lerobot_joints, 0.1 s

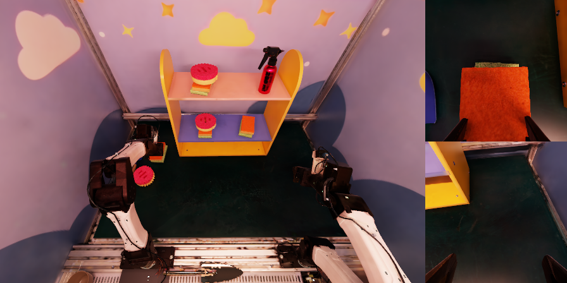R joints -7 50 37 -26 0 1, 288 -347 176, 78 -12 -62, -15 -99 0, 97. L joints 7 112 77 -23 2 6, 477 357 65, 52 2 -85, 1 -100 -2, 55. Camera -54 62 799, 63 -1 -78, -1 -100 1
{"right_j1.pos": -6.9, "right_j2.pos": 49.9, "right_j3.pos": 37.4, "right_j4.pos": -25.8, "right_j5.pos": 0.4, "right_j6.pos": 0.5, "right_grip.pos": 99, "left_j1.pos": 7.4, "left_j2.pos": 111.7, "left_j3.pos": 76.7, "left_j4.pos": -22.8, "left_j5.pos": 2.4, "left_j6.pos": 5.8, "left_grip.pos": 56}

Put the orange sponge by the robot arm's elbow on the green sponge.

{"right_j1.pos": -6.9, "right_j2.pos": 49.9, "right_j3.pos": 37.4, "right_j4.pos": -25.8, "right_j5.pos": 0.4, "right_j6.pos": 0.5, "right_grip.pos": 99, "left_j1.pos": 8.3, "left_j2.pos": 114.3, "left_j3.pos": 77.3, "left_j4.pos": -19.1, "left_j5.pos": 4.9, "left_j6.pos": 7.6, "left_grip.pos": 14}
